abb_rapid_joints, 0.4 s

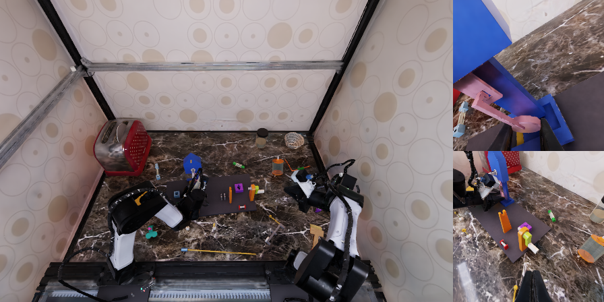R joints -35 66 48 -62 -61 -79, 242 -291 206, 56 69 -45, 78 -63 1, 0. L joints -49 116 36 53 -48 11, 361 85 56, 95 5 -31, -12 -86 -49, 29. Camera -127 -56 885, 64 -1 -77, -1 -100 0
T_ROB_R: MoveAbsJ [-34.8,65.9,48.3,-61.7,-61.4,-79.2], vmax, fine, tool0;
T_ROB_R: g_MoveTo 0.0;
T_ROB_L: MoveAbsJ [-49.4,116.0,36.3,52.7,-47.7,10.6], vmax, fine, tool0;
T_ROB_L: g_MoveTo 28.8;

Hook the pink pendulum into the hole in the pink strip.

T_ROB_L: MoveAbsJ [-48.8,116.7,36.5,53.9,-47.1,11.1], vmax, fine, tool0;
T_ROB_L: g_MoveTo 16.9;
